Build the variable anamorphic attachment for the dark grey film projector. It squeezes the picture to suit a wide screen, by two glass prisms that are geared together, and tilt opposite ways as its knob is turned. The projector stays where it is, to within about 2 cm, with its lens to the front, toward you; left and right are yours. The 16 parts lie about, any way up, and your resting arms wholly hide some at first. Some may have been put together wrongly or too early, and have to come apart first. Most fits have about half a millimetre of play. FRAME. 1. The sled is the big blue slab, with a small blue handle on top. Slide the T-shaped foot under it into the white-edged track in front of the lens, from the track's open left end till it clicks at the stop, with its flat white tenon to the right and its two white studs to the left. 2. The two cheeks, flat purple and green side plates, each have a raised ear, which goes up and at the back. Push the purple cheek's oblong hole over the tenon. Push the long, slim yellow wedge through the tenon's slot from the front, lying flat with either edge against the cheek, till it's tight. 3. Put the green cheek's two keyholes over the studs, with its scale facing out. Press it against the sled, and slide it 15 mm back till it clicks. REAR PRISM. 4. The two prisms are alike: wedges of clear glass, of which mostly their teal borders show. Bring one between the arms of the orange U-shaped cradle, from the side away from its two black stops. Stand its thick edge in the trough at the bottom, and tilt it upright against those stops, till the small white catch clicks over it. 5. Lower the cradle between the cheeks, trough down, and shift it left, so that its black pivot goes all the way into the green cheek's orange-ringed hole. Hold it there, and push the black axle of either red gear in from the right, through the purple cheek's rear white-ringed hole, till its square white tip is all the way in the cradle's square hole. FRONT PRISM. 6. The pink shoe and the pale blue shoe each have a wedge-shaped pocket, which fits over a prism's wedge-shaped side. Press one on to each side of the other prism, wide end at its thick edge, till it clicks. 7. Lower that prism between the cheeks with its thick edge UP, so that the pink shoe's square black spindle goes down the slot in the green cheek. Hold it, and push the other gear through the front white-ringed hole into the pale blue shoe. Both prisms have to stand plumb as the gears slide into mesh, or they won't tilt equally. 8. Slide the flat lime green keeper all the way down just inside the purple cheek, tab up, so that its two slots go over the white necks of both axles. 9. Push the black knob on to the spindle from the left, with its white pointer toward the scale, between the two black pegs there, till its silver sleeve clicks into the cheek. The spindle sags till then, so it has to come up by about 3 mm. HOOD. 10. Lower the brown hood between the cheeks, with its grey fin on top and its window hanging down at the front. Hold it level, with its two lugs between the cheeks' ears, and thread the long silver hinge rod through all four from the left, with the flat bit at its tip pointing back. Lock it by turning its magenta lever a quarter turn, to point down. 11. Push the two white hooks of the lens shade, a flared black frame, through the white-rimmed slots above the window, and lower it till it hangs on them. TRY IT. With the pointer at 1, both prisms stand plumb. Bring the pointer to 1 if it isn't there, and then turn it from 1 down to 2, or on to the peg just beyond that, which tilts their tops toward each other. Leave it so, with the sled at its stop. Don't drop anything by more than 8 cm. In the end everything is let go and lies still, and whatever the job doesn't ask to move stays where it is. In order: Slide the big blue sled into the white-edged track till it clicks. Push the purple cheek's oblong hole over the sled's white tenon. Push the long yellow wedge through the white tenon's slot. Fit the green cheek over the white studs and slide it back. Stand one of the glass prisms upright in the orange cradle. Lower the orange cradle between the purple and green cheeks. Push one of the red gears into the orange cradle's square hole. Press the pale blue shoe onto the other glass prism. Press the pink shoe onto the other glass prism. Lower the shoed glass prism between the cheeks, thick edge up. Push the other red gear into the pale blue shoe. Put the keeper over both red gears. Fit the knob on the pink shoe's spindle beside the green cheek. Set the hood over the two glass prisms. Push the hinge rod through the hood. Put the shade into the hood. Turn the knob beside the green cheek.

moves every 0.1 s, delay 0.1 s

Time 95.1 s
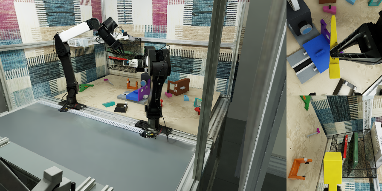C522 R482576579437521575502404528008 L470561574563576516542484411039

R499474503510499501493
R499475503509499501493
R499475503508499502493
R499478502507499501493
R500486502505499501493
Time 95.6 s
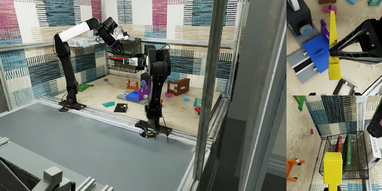C522 R481572579436516575502402522008 L470561574563576516542484411039

R500495501
hold
R500502500
R501503500
R501503500
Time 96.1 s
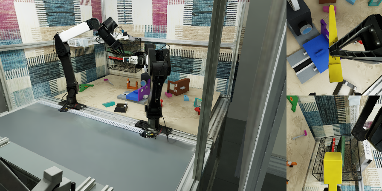C522 R481569579435512575502402518008 L471561574563576516542484411039

R500502500
R500503500
R500503500
R500502500
R500502500
R500502500
R501502500 L505506500
R501502500 L509511500501498500500
R500502500 L511513501
R500502500 L512509501501498498500
R500502500 L512505500501498497500
R501502500 L512502499501499496500
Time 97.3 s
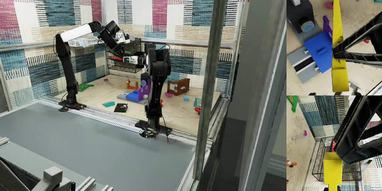C522 R481569579435512575502402518008 L472567575560578517544486412039

R500502500 L511502500501499497500
L510502500501500497500
L510502500
L508501500
L507499500
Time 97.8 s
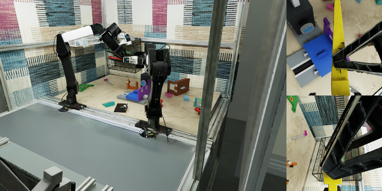C522 R481569579435512575502402518008 L475570576560578519545486412039

L505497499
L504497498
L504497498
L503498499
L503498499
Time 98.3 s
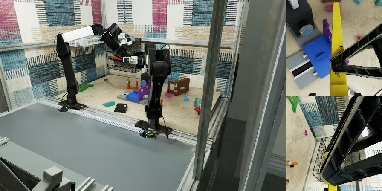C522 R481569579435513575502402518008 L476570576561577519545485412039

L502499499500500499468
L501499499500500500468
L500500499500500500484
L498500501500500500490
L498499501500500500490
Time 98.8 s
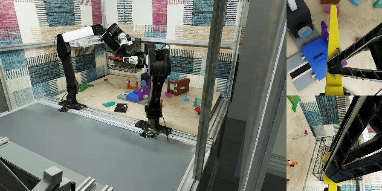C522 R481569580435513575502402519008 L477569576562576518545485412018

L498500500500500500490
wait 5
L499499500
L499498500
L498499500
L499498500
L499498500
L499498499
L499498500
L499498500
R499498499500500500516
R499497499501499500516
R506496493501500500513 L499498499
R514496488
R522495478
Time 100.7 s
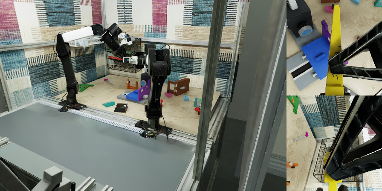C522 R481569579434513574502402519022 L476570576562577519545486412017

R525495471
R520506479493501502500
R513518491485502506500
R509530501478503509500
R510534505475504511500
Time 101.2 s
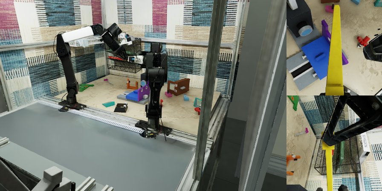C522 R489568572436513576507403522022 L476570576562577519545486412017

R512534506474506512500
R512533505474506513500
R511530503475507513500
R511529502476507513500
R510528501476507514500
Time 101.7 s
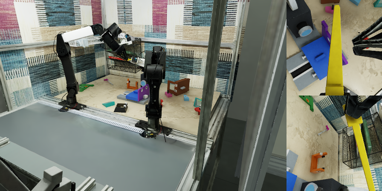C522 R494579574438526574522416549022 L476569576562576519545485412017

R511528500476507514500
R511528499475508514500
R510527498475508514500
R509526497476508514500
R509525497476509514500
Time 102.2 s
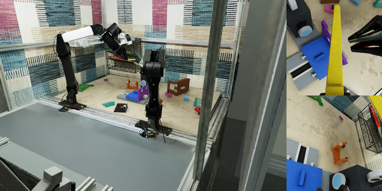C522 R498588574439537571540438567022 L476569575562576518545485412017

R509523496477509514500
R509523496476509514500
R509523495477509515500
R509522494477509514500
R506514495484506510500
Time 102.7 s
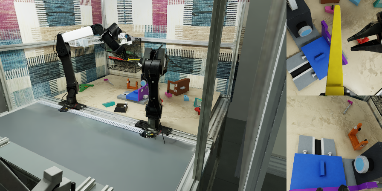C522 R502597574441546566557466575022 L476569575562576518545485412017

R504512495485506510500
R504510496486505509500
R504511496486506509500
R503508497489504507500
R503506497491504506500
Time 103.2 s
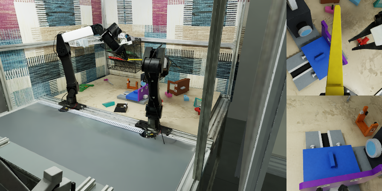C522 R504602572440551562566487574022 L476569575562576518545485412017

R503506497491504506500
R504507497490504506500
R504509496489504507500
R503507497491503505500
R501503498494502503500
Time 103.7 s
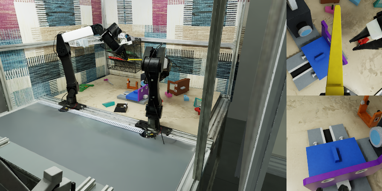C522 R505605571440553560571500571022 L476569575562576518545485412017

R500500499497500502500
hold
hold
hold
R500498501
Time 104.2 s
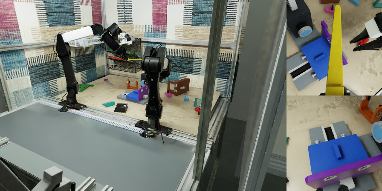C522 R506606570439554559571504570022 L476569575562576518545485412017

R500497501
R500498501
hold
hold
hold
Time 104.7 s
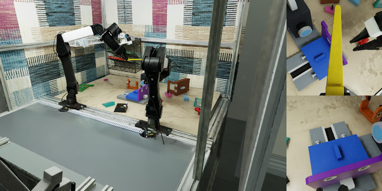C522 R506606571439554558571505570022 L476569575562576518545485412017

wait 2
R503505498494503503500
R505510496488507508500
R506514493483509511500
R506516491480511513500
R505516490479511515500
R504515489479512515500
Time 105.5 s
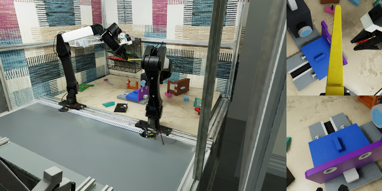C522 R508610569439557555576521562022 L476569575562576518545485412017

R504513489479512515500
R503512489478512515500
R502512489479511515500 L507510491499497503490
R502511490481511514500 L515519482497494505490
R501509490484510512500 L519526477497492507490
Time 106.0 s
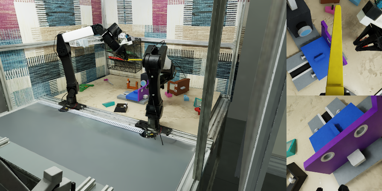C522 R511615566437560550578546542022 L477570574561577518546484412017

R500508490484509512500 L518530475497490508490
R500509489484509512500 L515528477498487507490
R500510490484509511500 L511524479499486506490
R500508490484509511500 L509524478501486505490
R500508489484509511500 L506526478502486506490
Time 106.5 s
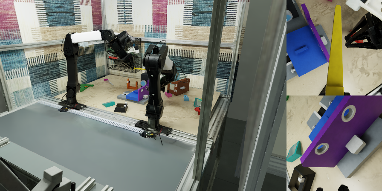C522 R512617564436561546575561524022 L487582562553583519554485417017

R500508490484509511500 L504526479503486506490
R500507490484509511500 L503529480504486505490
R499507490484509512500 L501531481506485505490
R499506490485509511500 L500530482506486504490
R499506490484509511500 L500534485508485503490
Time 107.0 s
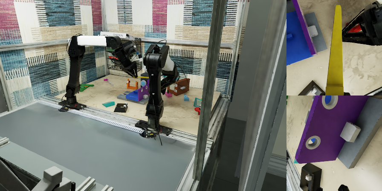C522 R513620561434561543569572505022 L492592550546585526564488424017

R499506490484509511500 L499536488509485502490
R499506490484509511500 L499535491510485501490
R499505490484509512500 L497540496511485500490
R499504489484509512500 L495545501512485499490
R499504490485509511500 L493545505512486499490
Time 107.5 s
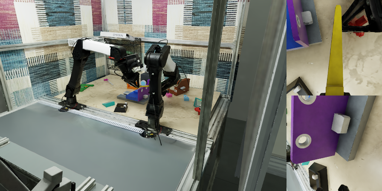C522 R514622559431560541561578486022 L494606541541583537574493434017

R498503491488506508500 L493545508513487498490
R497501494492503506500 L492544510513487497490
R496501495494502504500 L491541511514488497490
R497501496496501503500 L491528510512491498490
R497501496497501503500 L491523510510493499490
